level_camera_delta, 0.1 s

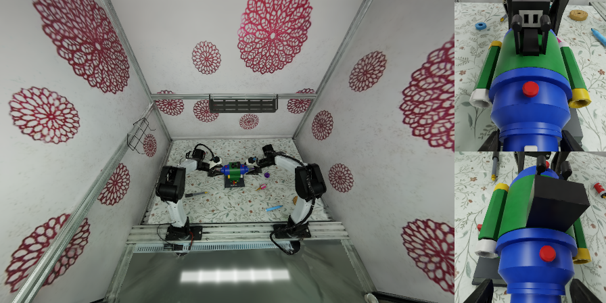R 132 757 491, -85 53 0, -11 -17 98, 66. L -41 768 486, 90 42 5, 5 0 -100, 51. Camera 878, 0 76 65, 100 0 0

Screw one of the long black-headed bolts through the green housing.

R545499503498505485501 L500500500500500500459
